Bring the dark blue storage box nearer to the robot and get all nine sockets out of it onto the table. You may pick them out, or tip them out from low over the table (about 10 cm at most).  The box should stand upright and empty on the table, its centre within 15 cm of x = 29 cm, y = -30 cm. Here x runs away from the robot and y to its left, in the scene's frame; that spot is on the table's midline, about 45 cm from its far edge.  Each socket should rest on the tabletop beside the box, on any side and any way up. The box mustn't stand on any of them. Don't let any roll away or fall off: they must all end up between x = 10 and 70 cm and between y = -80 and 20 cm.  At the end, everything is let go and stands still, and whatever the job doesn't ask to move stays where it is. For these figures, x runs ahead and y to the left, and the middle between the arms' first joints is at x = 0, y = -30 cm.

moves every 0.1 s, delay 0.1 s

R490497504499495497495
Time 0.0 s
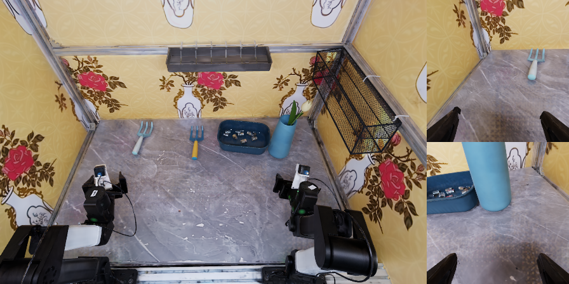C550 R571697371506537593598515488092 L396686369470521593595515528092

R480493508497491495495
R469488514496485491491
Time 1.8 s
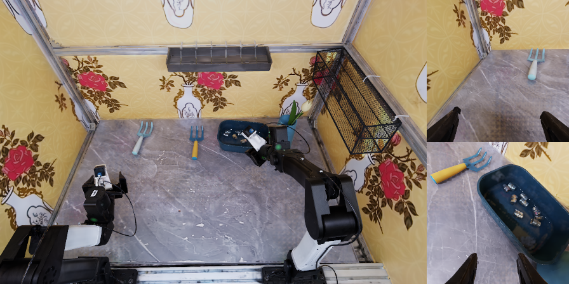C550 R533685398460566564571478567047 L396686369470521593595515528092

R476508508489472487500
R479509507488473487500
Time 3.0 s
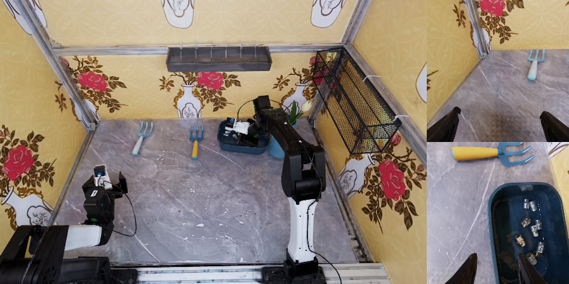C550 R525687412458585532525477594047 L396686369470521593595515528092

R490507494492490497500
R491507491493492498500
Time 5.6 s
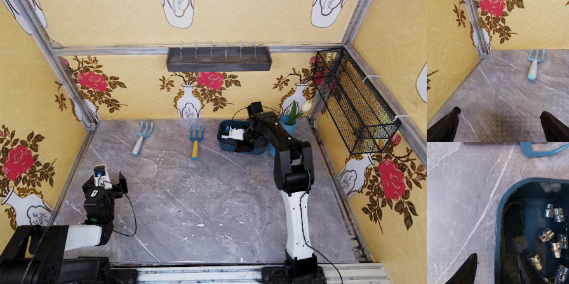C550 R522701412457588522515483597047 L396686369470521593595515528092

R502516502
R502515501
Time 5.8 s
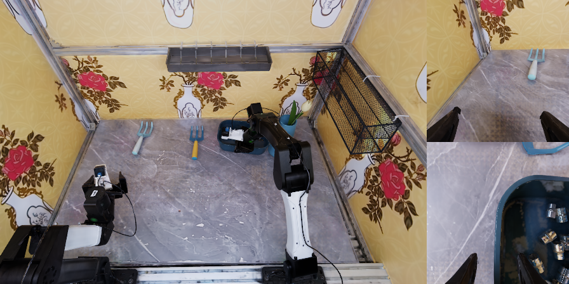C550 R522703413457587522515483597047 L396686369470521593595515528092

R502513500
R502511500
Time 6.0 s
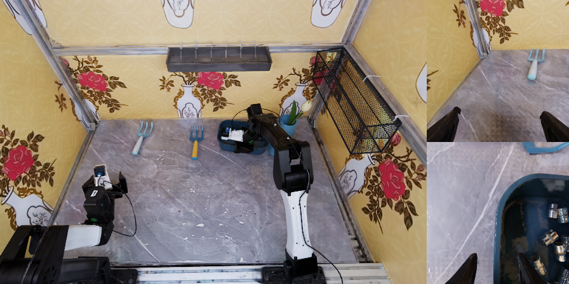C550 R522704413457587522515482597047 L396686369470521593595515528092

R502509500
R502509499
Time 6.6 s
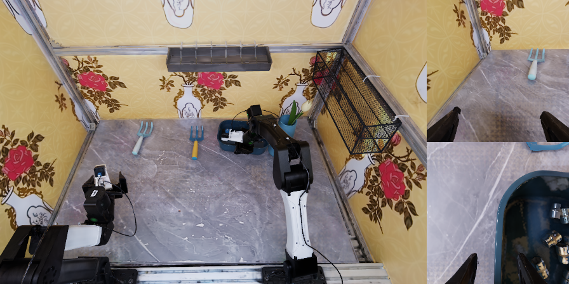C550 R522706413457588522515483597047 L396686369470521593595515528092

R502501500
hold
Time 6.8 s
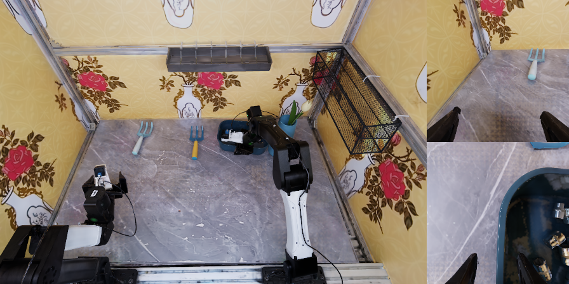C550 R522706413457588522515483597047 L396686369470521593595515528092

hold
hold
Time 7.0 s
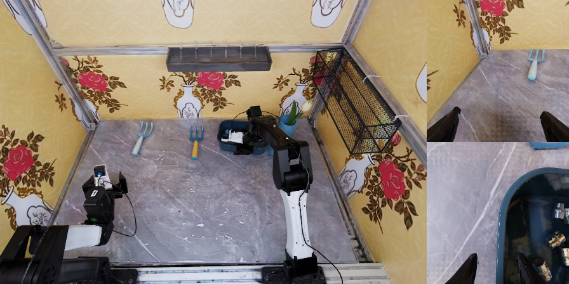C550 R522706413457588522514483597047 L396686369470521593595515528092

hold
R500499500500500500460
R500499500500500500460
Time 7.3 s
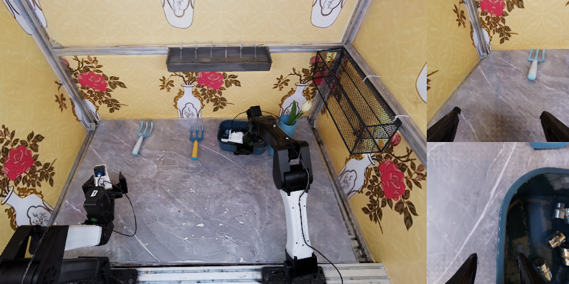C550 R522706413457588522514483597036 L396686369470521593595515528092

R500499500500501500475
R500500499500501500495
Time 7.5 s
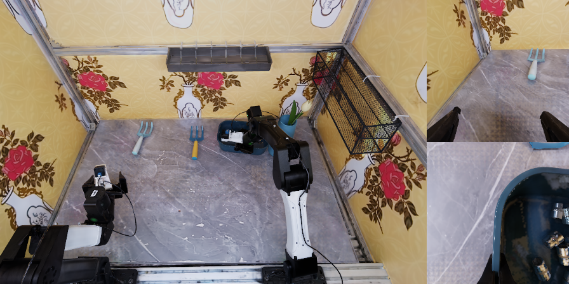C550 R522706413457587522514482597005 L396686369470521593595515528092

hold
hold
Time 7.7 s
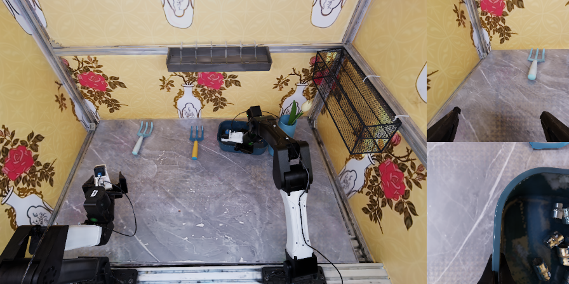C550 R522706413457587522515482597005 L396686369470521593595515528092

R498491498
R495482497
R484475492498502500496
R472468487496504501496
R462462483496505501496
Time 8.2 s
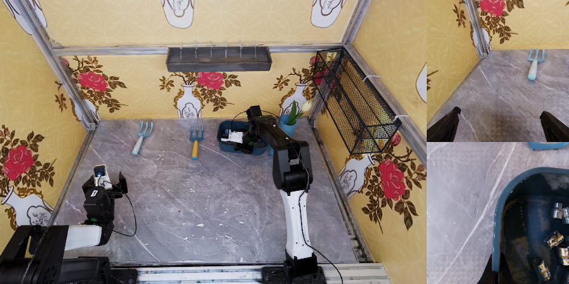C550 R521706412457588521516484597005 L396686369470521593595515528092

R467465486498504500496
R470461482494509501496
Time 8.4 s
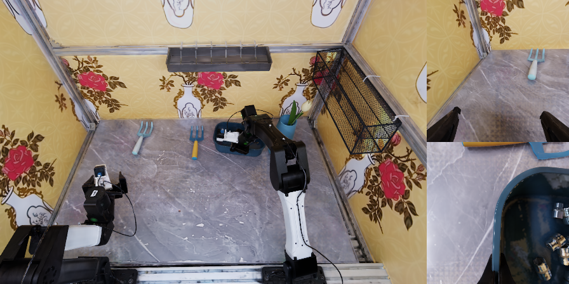C550 R515704410457588518517488598005 L396686369470521593595515528092

R475456481491515503496
R483452483488520504496
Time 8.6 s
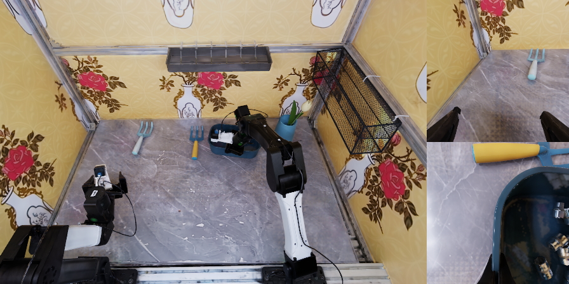C550 R509702406457589514521495598005 L396686369470521593595515528092

R488451484487523505496
R493450487486524506496
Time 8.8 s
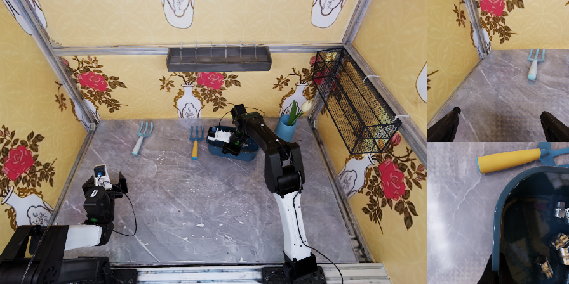C550 R507699403457590510530503595005 L396686369470521593595515528092

R496451489486524508496
R497451491487524510496
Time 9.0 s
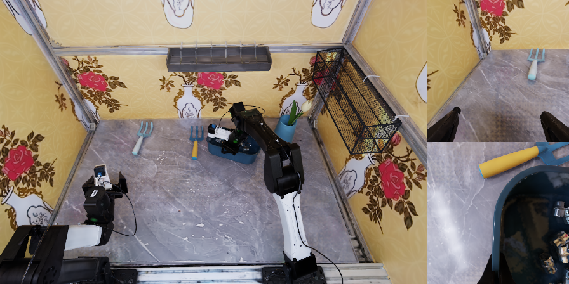C550 R507696401457590507541513590005 L396686369470521593595515528092

R498453494488524511496
R499454496489523512496
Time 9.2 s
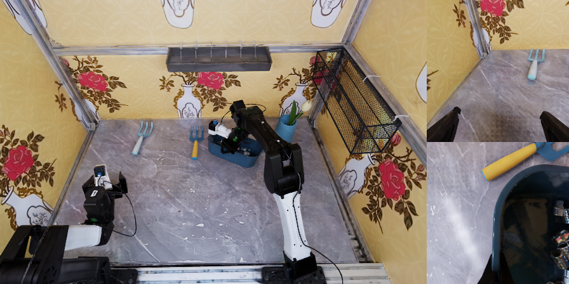C550 R506694400455589504548520586005 L396686369470521593595515528092

R502453496489524513496
R504454496490524515496
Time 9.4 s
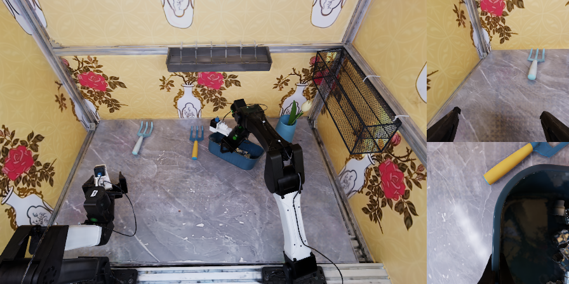C550 R506691399451587503557530576005 L396686369470521593595515528092

R505454495490524516496
R505456493490524517496
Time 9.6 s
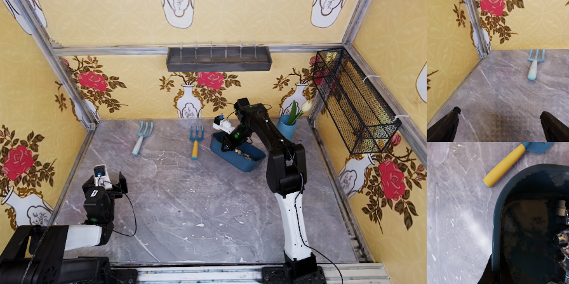C550 R507689398447585502562537569005 L396686369470521593595515528092

R504459496492523517496
R503462499494523518496
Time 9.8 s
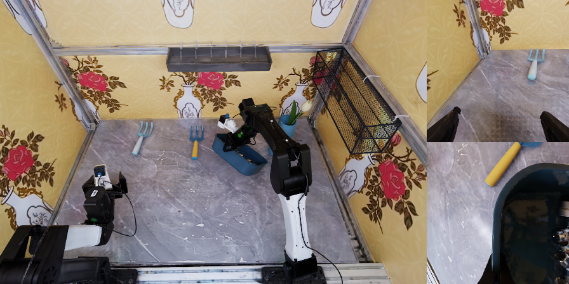C550 R508687396442582502567546558005 L396686369470521593595515528092

R503464500495523518496
R504466502496524519496
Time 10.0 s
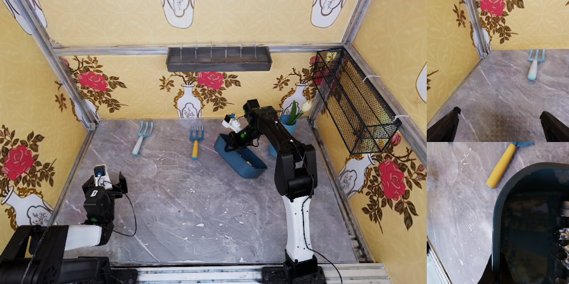C550 R510685395436577505571555545005 L396686369470521593595515528092

R504468503496524520496
R505470505497523521496
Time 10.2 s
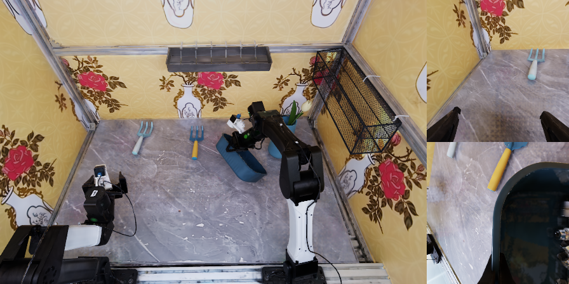C550 R511684395433574509571560537005 L396686369470521593595515528092

R505473506496523522496
R504475506496522523496
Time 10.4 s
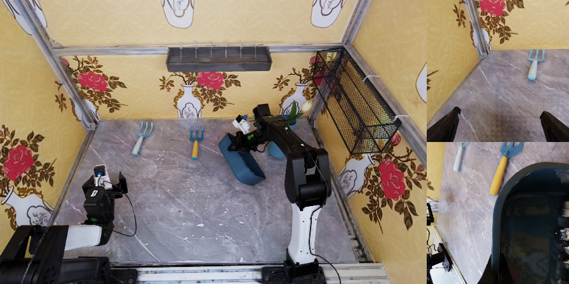C550 R513683394429568516570567527005 L396686369470521593595515528092

R503478505496521523496
R500481505496520525496
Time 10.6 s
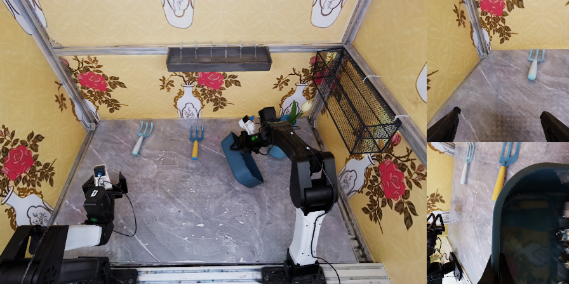C550 R516681395424560525564575516005 L396686369470521593595515528092

R499483505496519526496
R495483504496515527496
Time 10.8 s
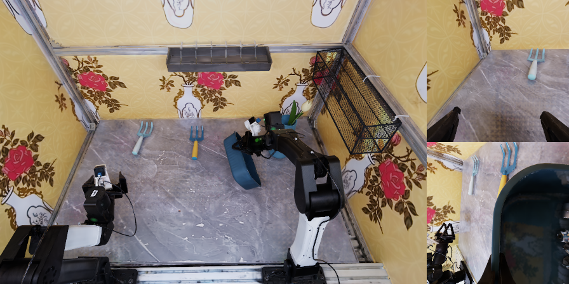C550 R517680396421552533557582509005 L396686369470521593595515528092

R493483504496511528496
R491483503496507528496
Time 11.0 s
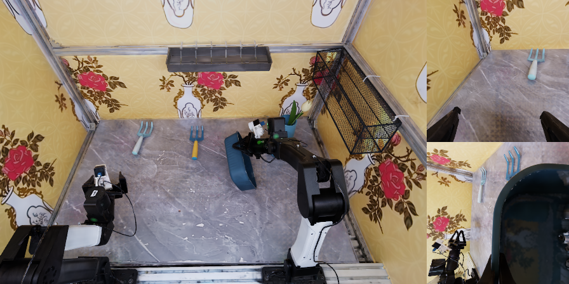C550 R517679396419544537549587505005 L396686369470521593595515528092

R490482502497503527496
R489482502498501527496
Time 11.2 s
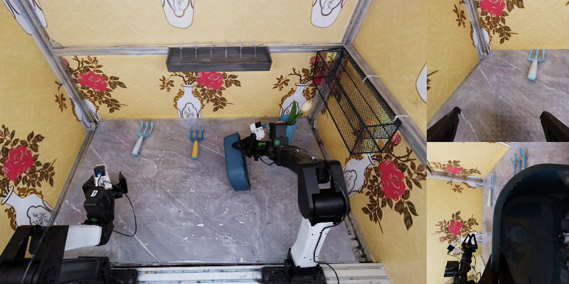C550 R516678396415535540538592501005 L396686369470521593595515528092

R489480503499500527496
R490479503500500527496
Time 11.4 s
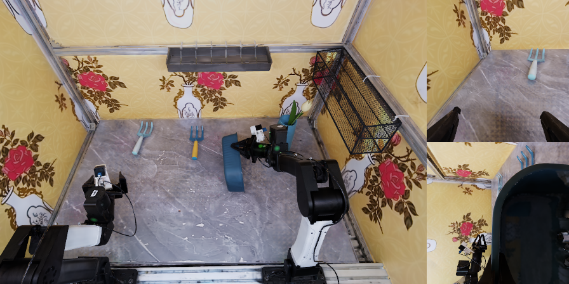C550 R514678396412522541524597498005 L396686369470521593595515528092

R490480501499499527496
R489482500499499527496
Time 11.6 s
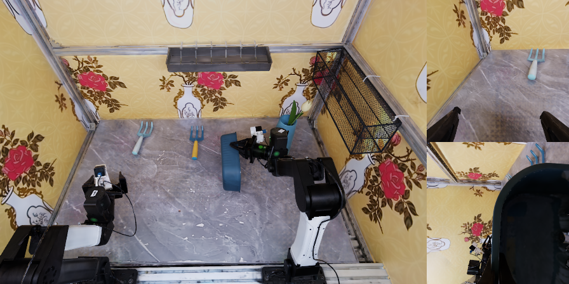C550 R514677397410512542512599498005 L396686369470521593595515528092

R488483499499499527496
R489484497499499520496
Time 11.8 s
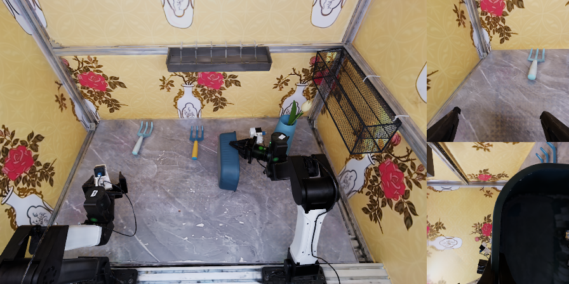C550 R513677397409504542503600498005 L396686369470521593595515528092

R491484496500499513496
R494485498500500508496
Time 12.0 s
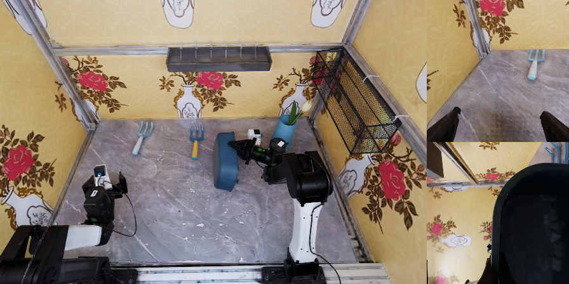C550 R512676397409496541494600497005 L396686369470521593595515528092

R496485500502501505496
R498485501504501504496
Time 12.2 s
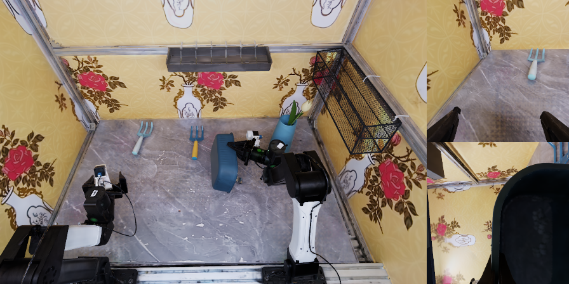C550 R511676396408495540491599493005 L396686369470521593595515528092

R498486502505501503496
R498487502505502502496
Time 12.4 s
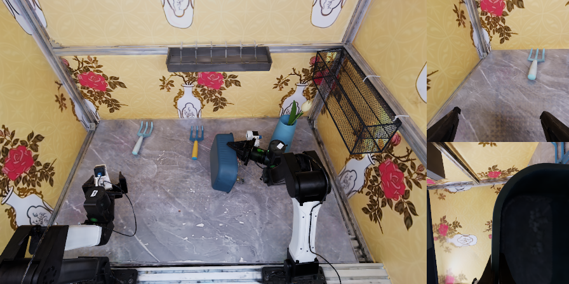C550 R511676396408494539490599492005 L396686369470521593595515528092

R499490503504502501496
R500492503504502501496
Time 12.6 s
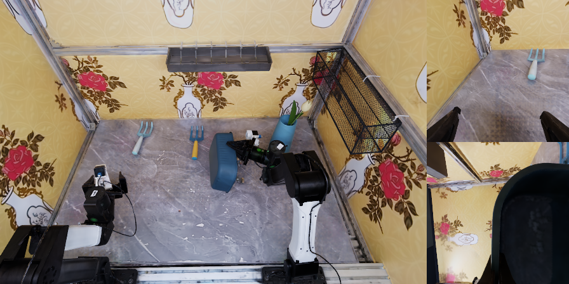C550 R510674396408492539489599494005 L396686369470521593595515528092

R501494503503502501496
R501495502
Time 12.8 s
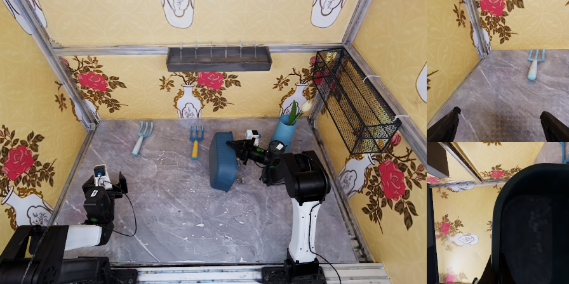C550 R510673396409491540488599496005 L396686369470521593595515528092

R501497502
hold
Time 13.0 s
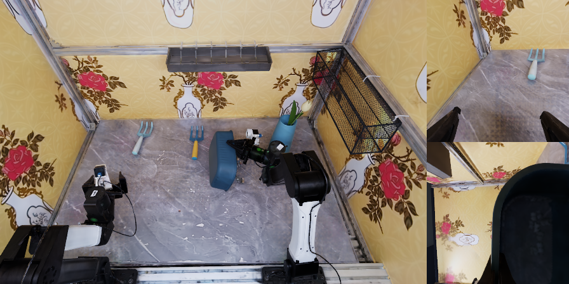C550 R510673396409490541488599497005 L396686369470521593595515528092

hold
hold
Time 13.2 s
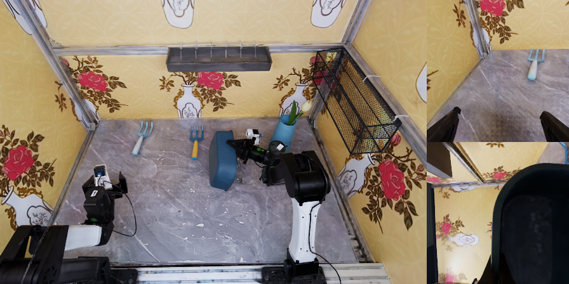C550 R510673396409490541488599497005 L396686369470521593595515528092

R493496494500498494496
R485492487501497488496
R476488477502495481496
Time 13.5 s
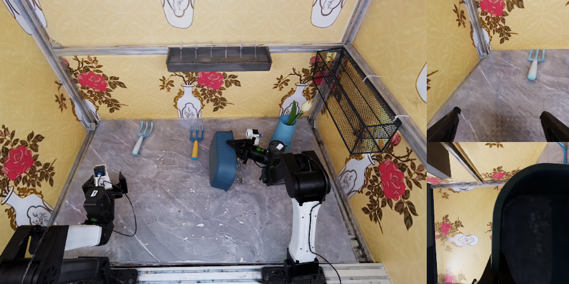C550 R510674396409493541490599496005 L396686369470521593595515528092

R471485469504494476496
R469496465503493473496
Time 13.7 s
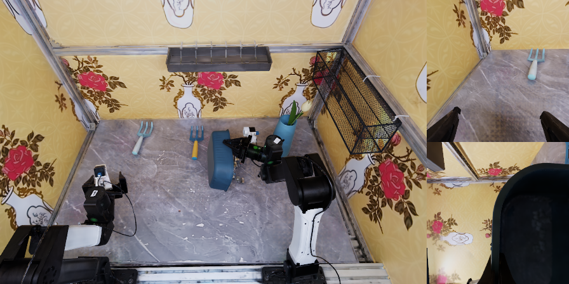C550 R505669393408498538498600499005 L396686369470521593595515528092

R470511465500494472496
R481519475497496478496
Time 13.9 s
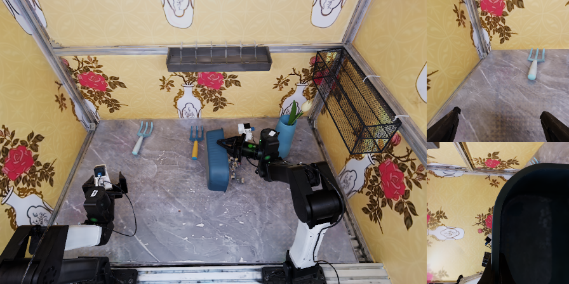C550 R498665387407510534513599504005 L396686369470521593595515528092

R482522474498496478496
R480518472500495478496
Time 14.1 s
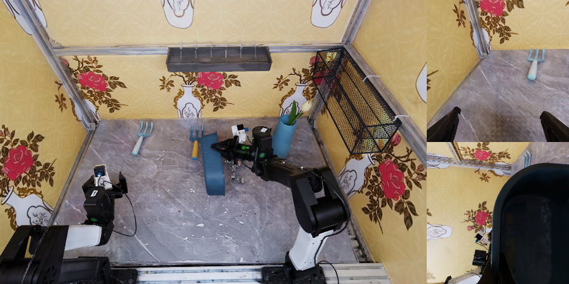C550 R495667384407518533520598503005 L396686369470521593595515528092

R481509474502494481496
R477502470504493481496
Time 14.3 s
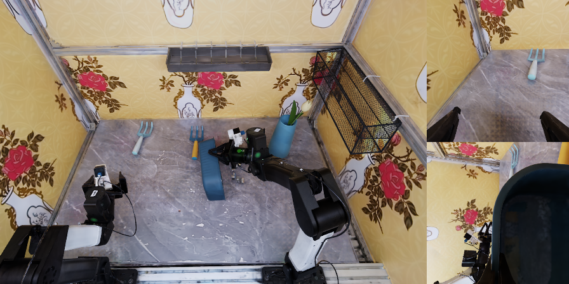C550 R491671381409529531531595502005 L396686369470521593595515528092

R478501470506493480496
R484501474505494483496
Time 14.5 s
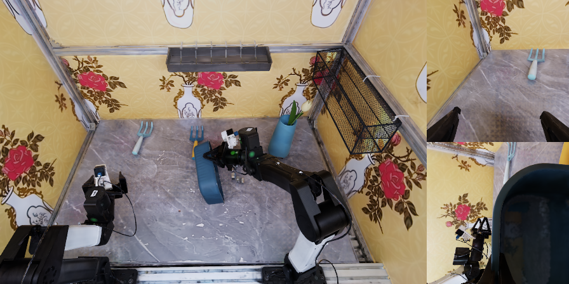C550 R486672377412538528541591506005 L396686369470521593595515528092

R482501472505494481496
R482501473506494479496
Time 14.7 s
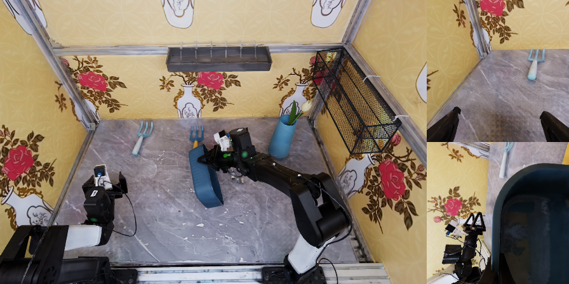C550 R482673373414543526547588509005 L396686369470521593595515528092

R480502472507494476496
R480502471508493475496
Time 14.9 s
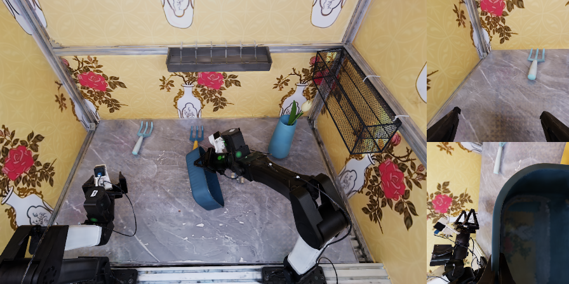C550 R478673370418551525555582512005 L396686369470521593595515528092

R485509474508494473496
R489516477508496472496
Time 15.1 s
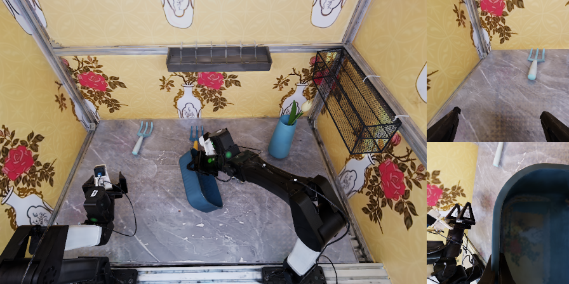C550 R473672366423558525563575519005 L396686369470521593595515528092

R491524479507496471496
R493531481506496470496
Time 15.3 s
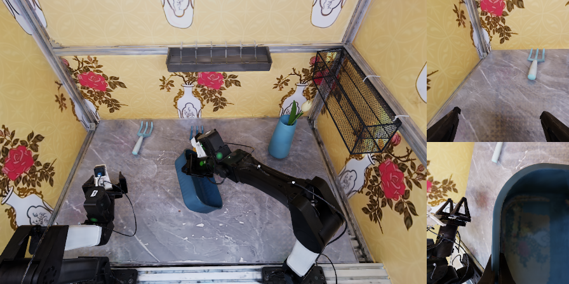C550 R469672362429565527570566525005 L396686369470521593595515528092

R495534483506497469496
R497533485508497469496
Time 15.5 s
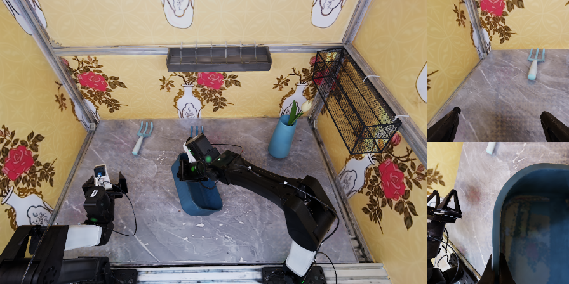C550 R465676359437573527578556529005 L396686369470521593595515528092

R500533487509497470496
R503534489509498470496
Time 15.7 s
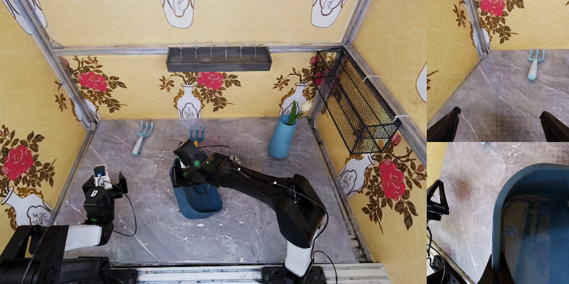C550 R462680356447579530584544533005 L396686369470521593595515528092

R507536493509499470496
R510538495510499469496
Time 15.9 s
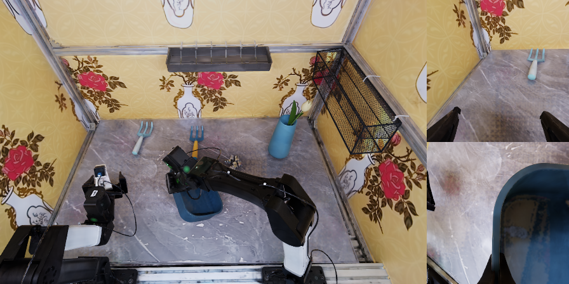C550 R460684355456584533588532536005 L396686369470521593595515528092

R512539497510500469496
R514537498509500471496
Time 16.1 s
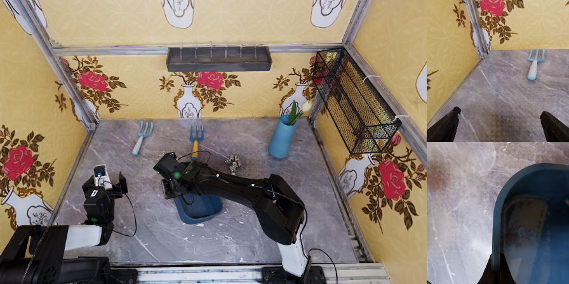C550 R459690354467587537591519538005 L396686369470521593595515528092

R515529500507500476496
R517524500506500479496
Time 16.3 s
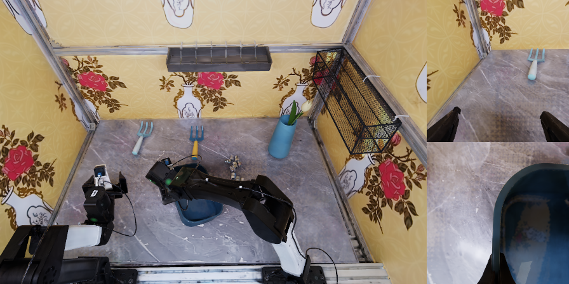C550 R458697353478588542592504539005 L396686369470521593595515528092

R517519501506500481496
R515518500505500482496
